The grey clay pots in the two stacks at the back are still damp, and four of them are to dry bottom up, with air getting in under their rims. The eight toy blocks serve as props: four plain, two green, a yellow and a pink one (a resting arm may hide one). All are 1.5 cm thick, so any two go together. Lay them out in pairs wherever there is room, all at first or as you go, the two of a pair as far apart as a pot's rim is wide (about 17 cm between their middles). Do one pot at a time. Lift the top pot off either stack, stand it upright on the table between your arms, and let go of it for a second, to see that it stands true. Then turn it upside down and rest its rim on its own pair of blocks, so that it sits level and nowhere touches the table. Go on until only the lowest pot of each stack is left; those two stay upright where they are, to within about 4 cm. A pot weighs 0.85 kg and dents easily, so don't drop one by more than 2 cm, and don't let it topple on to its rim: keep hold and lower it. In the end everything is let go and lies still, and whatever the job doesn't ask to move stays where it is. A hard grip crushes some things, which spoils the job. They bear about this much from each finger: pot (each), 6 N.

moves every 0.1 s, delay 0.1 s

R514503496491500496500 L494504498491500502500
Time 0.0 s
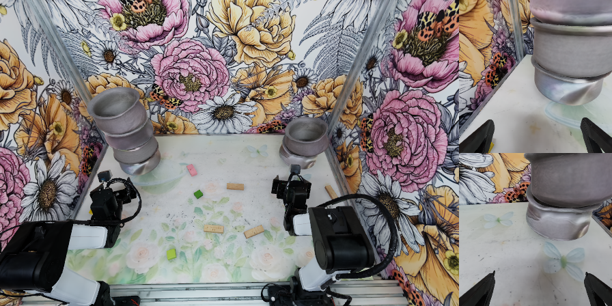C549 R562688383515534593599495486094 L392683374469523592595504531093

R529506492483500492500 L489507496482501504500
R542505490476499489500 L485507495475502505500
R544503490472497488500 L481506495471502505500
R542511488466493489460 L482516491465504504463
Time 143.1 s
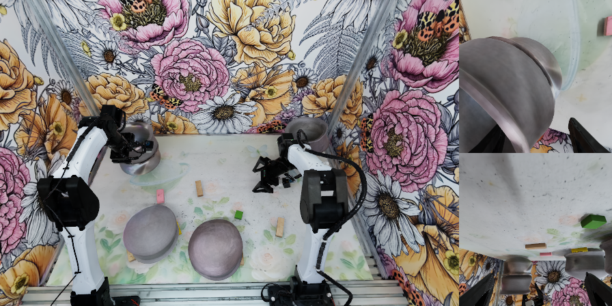C549 R527689379436577506492501400094 L404676402502594534503534406067

L494527512
L494523508497499500500
L494521505497499499500
L494518504497499499500
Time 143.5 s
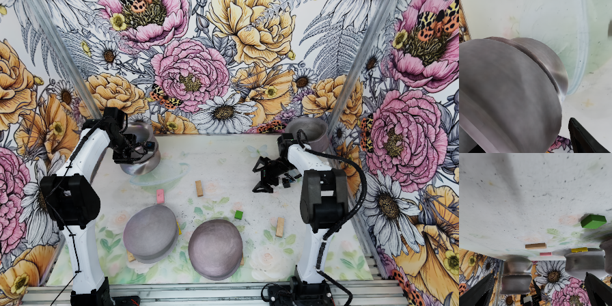C549 R527689379436576506492501400094 L404679404502594535503535406067

L494515504
L494515504
L495514503
L497508502
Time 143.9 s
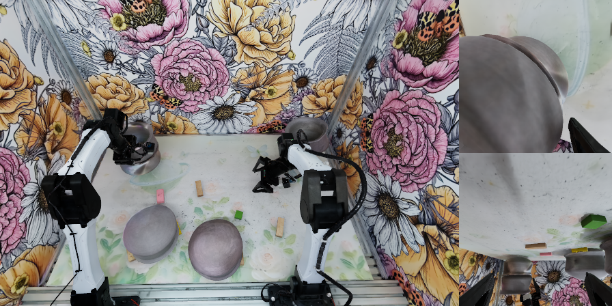C549 R527689379436576506492501400094 L403682405503594534504533406067

L499502501
hold
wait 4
L501499500500500501495
L500499500500500501495
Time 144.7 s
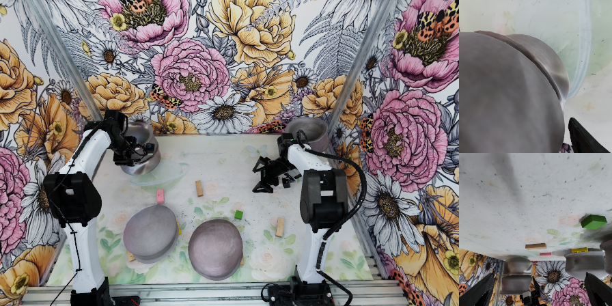C549 R527689379436576506492501400094 L402684405503594533505533406066

L500499500500500501495
L500499500500500501495
L500500500500500501495
L500500500500500501495
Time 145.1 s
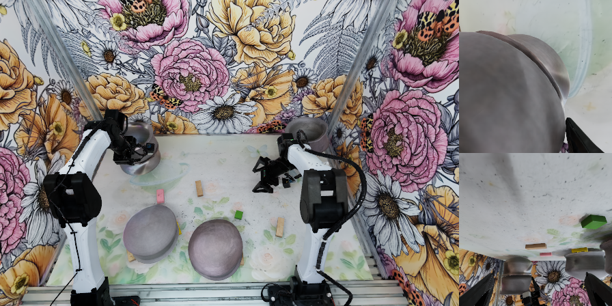C549 R527689379436576506492501400094 L402683405503594533505533406059

L500500499500500501495
L500500499500500500495
L500500500500500500495
L500500500500500501495
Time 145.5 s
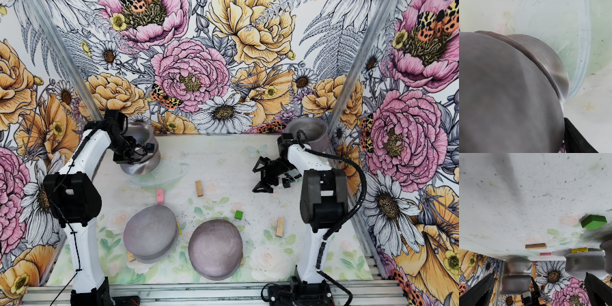C549 R527689379436576506492501400094 L402683405503594533505533406052

L500499501501500501495
L500499502501500501495
L499499502501500500495
L499499503502500500495
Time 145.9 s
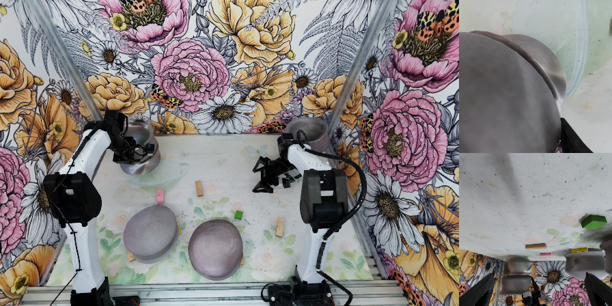C549 R527689379436576506492501400094 L402684404503595532505531405046

L499498504
L500498504
L500498504
L500498504
L500498504
L500498504
L500498504
L500498505
L500498504
L500498504
L500498504
L500498504
L500498504502500500495
L500498505502500500495
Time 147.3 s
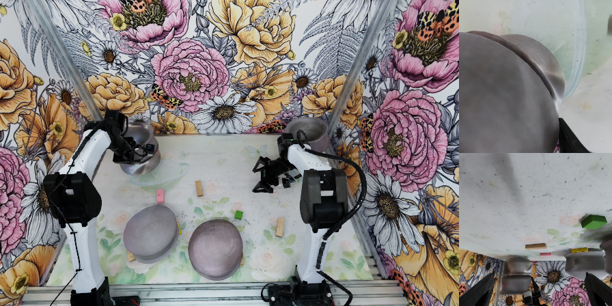C549 R527689379436576506492501400094 L402684404503595531505531405043

L500498505502500500495
L500498504502499500507
L500498504
L500494509505499500500
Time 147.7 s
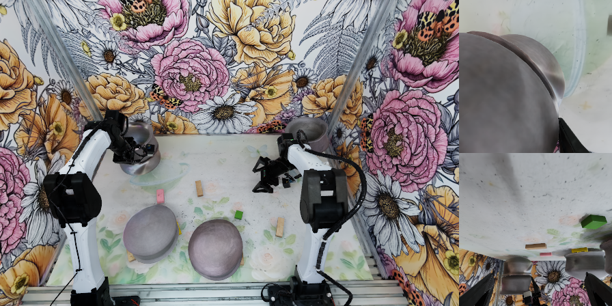C549 R527689379436576506492501400094 L402684404503595531504531405043

L499491514508499500500
L499488517510499500500
L499485520512499500500
L500482522514500500500
L499480524515500500500
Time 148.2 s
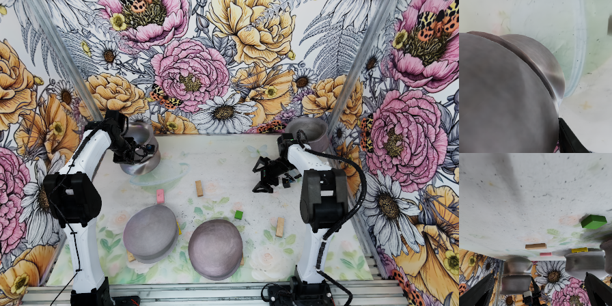C549 R527689379436576506492501400094 L402684404502595531504531405043

L499475524516500500500
L499470523517500500500
L499464523518500500500
L499459524519500500500
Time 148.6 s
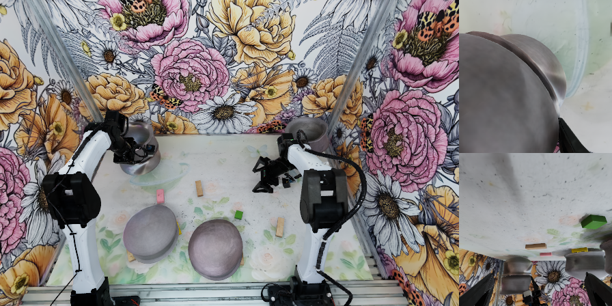C549 R527689379436576506492501400094 L402684404502594533504533406043

L500453523520500500500
L500448524522500500500
L500443523523500500500
L500438523524500500500
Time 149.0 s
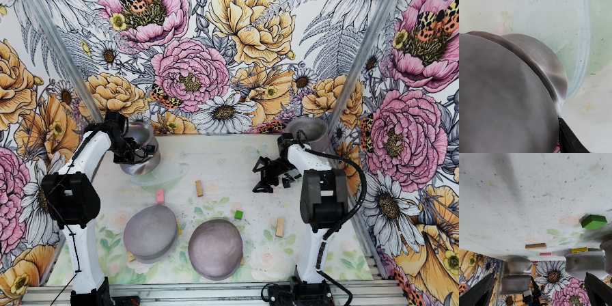C549 R527689379436576506492501400094 L402684404502594534504534406043

L500438523523500500500
L500438522523500500500
L500438522523500500500
L500438522523500500500
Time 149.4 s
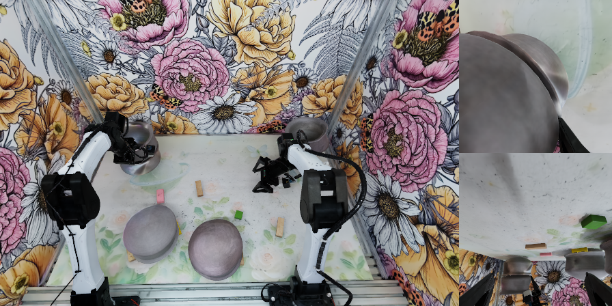C549 R527689379436576506492501400094 L402685404502594535504535406043

L500438522522500500500
L500438522522500500500
L500440519521500500500
L500444514518500499500
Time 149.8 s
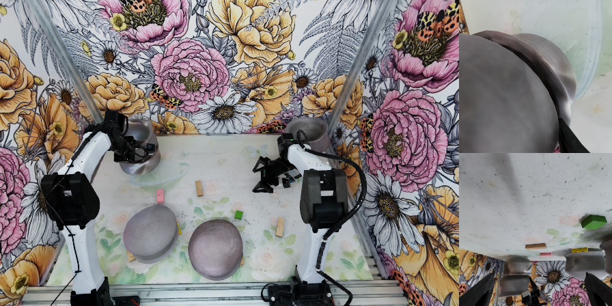C549 R527689379436576506492501400094 L402683407501592540504540408043

L501452509514500499500
L501465506510500499500
L501481505506500499500
L500498503
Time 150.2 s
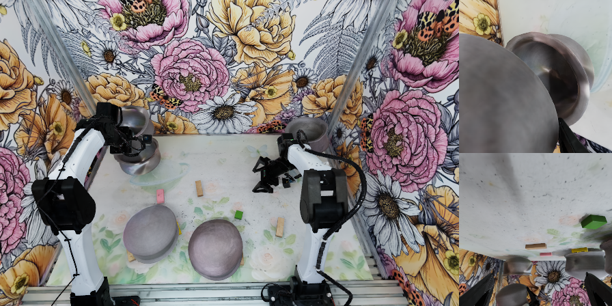C549 R527689379436576506492501400094 L402668410501585553504552415043

L500509500
L499512499497500500500
L499512499497500500500
L513508493497503502500
L527504487498505504500
L544502480499509504500
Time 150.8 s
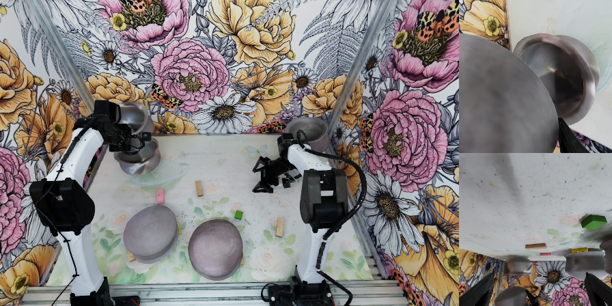C549 R527689379436576506492501400094 L403667410502584554504554416043

L559496474501512504500
L570493473504516503500
L571492474507516502500
L567501475506516501500
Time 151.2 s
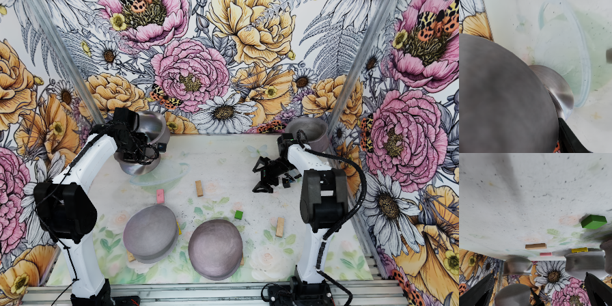C549 R527689379436576506492501400094 L421671401507586550491550414043

L562512475504515501500
L560523474501515502500
L559530471499515503500
L559531469497516504500
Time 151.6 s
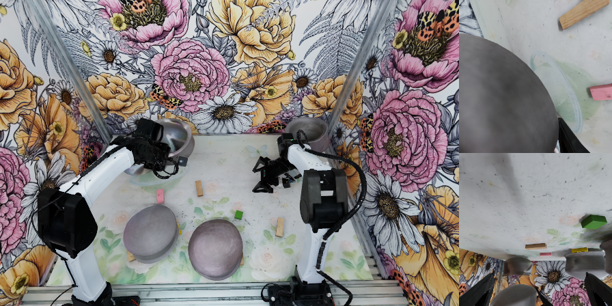C549 R527689379436576506492501400094 L444675392517586549476552418043

L560529467497516504500
L562526468497517504500
L561529469496516504500
L556534471495515506500
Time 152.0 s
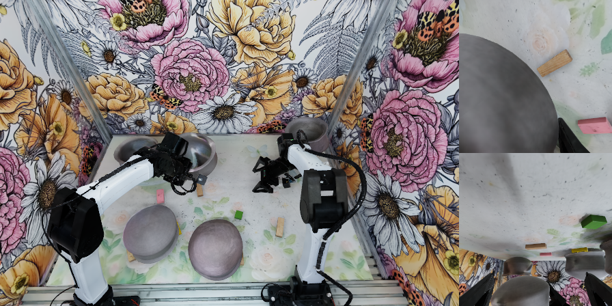C549 R527689379436576506492501400094 L464681380525587542459548422043

L552542473493514507500
L544546477492512508500
L539543482493510508500
L528538488495507507500
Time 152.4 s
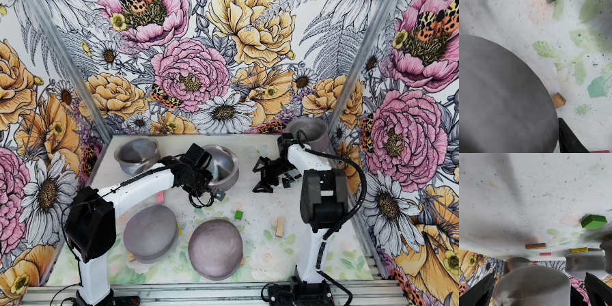C549 R527689379436576506492501400094 L482689371528590534446544428043

L519534493496505506500
L507535497496502506500
L500538499496501506500
L496537497495500507500
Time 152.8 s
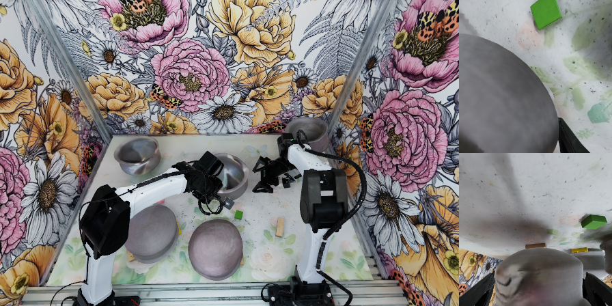C549 R527689379436576506492501400094 L489696368528591529441541430043

L493537494494500508500
L491536491493500508500
L489536488492500509500
L489533489493500509500
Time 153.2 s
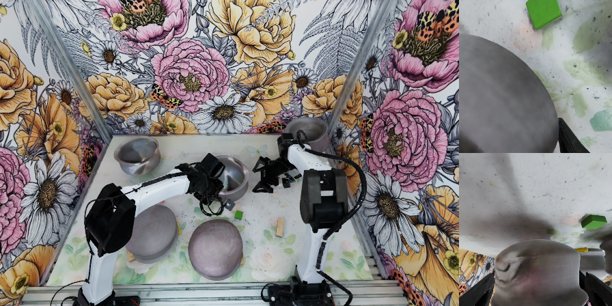C549 R527689379436576506492501400094 L490699369527592529441539430043

L489531489493500508500
L489529489494500508500
L490529489494500508500
L490529489494500508500
L489529489494500508500
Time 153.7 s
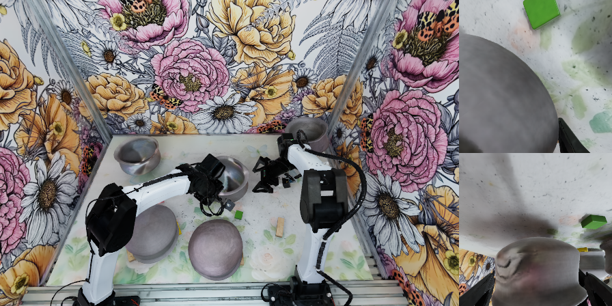C549 R527689379436576506492501400094 L490700369527592528440539430043

L490527489494500508500
L490521490495500507500
L493511493497500505500
L493508494497500504500
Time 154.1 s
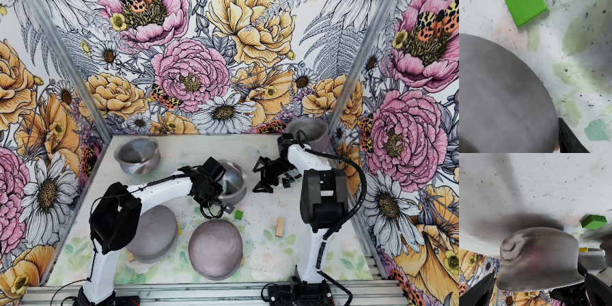C549 R527689379436576506492501400094 L488705368524594525439535429043

L493508495497500504500
L493508494497500504500
L494508494497500503500
L494508494497501503500
L494508494497500503500
L495508494497501503500
L495508494497501503500
L495507494497500503500
L495507494497500503500
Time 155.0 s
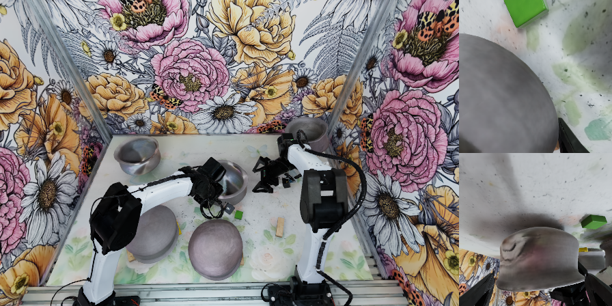C549 R527689379436576506492501400094 L488705368523594526439535429043

L495507494497500503500
L495507495497500502500
L495507495497500502500
L495507494497500502500
L496506495497500502500
L497506495497500502500
L497505495
L497505496
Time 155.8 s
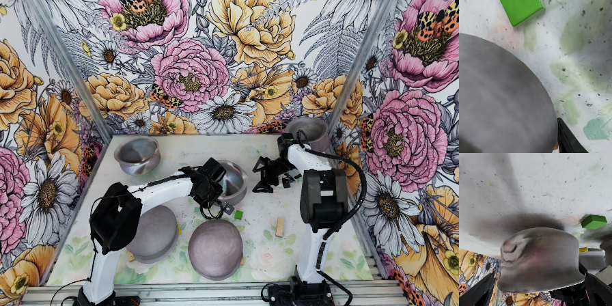C549 R527689379436576506492501400094 L488705367522594526438534429041

L498504496
L498504496498500501507
L498503497
L499501498
hold
